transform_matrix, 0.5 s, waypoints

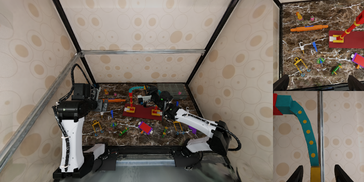R 353 -8 369, 85 52 3, -3 -1 100, 48. L 211 288 382, 59 -8 -80, -13 -99 0, 91. Camera -126 71 897, 65 -2 -76, -2 -100 0
right matrix: -0.522 -0.026 0.853 0.353 0.853 -0.008 0.522 -0.008 -0.007 1.000 0.026 0.369; gripper: 0.048
left matrix: 0.794 -0.133 0.593 0.211 -0.105 -0.991 -0.083 0.288 0.599 0.003 -0.801 0.382; gripper: 0.091

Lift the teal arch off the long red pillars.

right matrix: -0.522 -0.020 0.853 0.353 0.853 -0.004 0.522 -0.008 -0.007 1.000 0.019 0.368; gripper: 0.004
left matrix: 0.795 -0.133 0.592 0.211 -0.105 -0.991 -0.083 0.288 0.598 0.004 -0.802 0.382
